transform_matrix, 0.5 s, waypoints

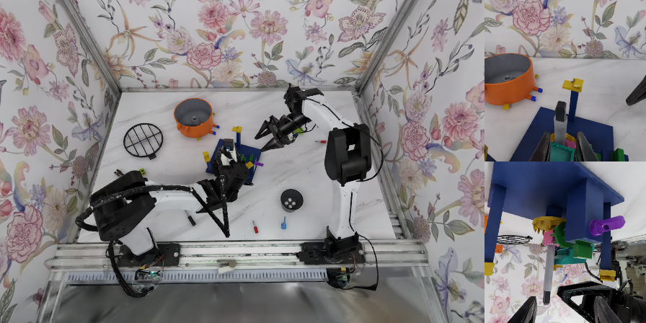R 352 -73 147, -24 78 -58, -94 -33 -6, 49. L 311 33 160, 97 -4 -23, -3 -100 2, 22. Camera -159 4 903, 50 -1 -87, -1 -100 0
right matrix: 0.239 -0.941 -0.238 0.352 -0.537 -0.332 0.775 -0.073 -0.809 -0.057 -0.585 0.147; gripper: 0.049
left matrix: 0.233 -0.032 0.972 0.311 0.013 -0.999 -0.036 0.033 0.972 0.021 -0.232 0.160; gripper: 0.022

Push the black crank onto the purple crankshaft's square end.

right matrix: 0.238 -0.941 -0.239 0.352 -0.537 -0.332 0.775 -0.073 -0.809 -0.056 -0.585 0.147
left matrix: 0.235 -0.026 0.972 0.300 0.005 -1.000 -0.028 0.039 0.972 0.011 -0.235 0.166; gripper: 0.021
